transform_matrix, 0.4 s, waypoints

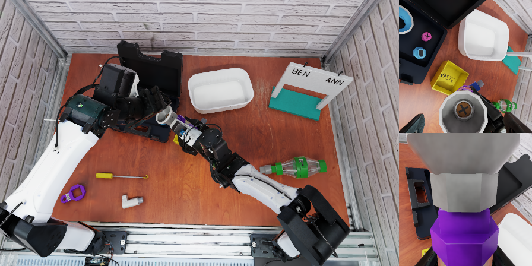R 364 23 157, 69 62 -37, 72 -59 37, 46. L 379 99 257, 40 -44 -80, 25 -79 56, 85. Camera 67 -30 911, 34 0 -94, 2 -100 1
right matrix: -0.010 0.722 0.691 0.364 0.519 -0.587 0.621 0.023 0.855 0.365 -0.369 0.157; gripper: 0.046
left matrix: 0.880 0.255 0.402 0.379 0.430 -0.788 -0.441 0.099 0.204 0.560 -0.803 0.257; gripper: 0.085

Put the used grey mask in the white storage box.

right matrix: -0.006 0.722 0.692 0.364 0.522 -0.588 0.618 0.021 0.853 0.365 -0.374 0.157; gripper: 0.000
left matrix: 0.881 0.272 0.387 0.360 0.436 -0.783 -0.443 0.095 0.183 0.559 -0.809 0.262; gripper: 0.084
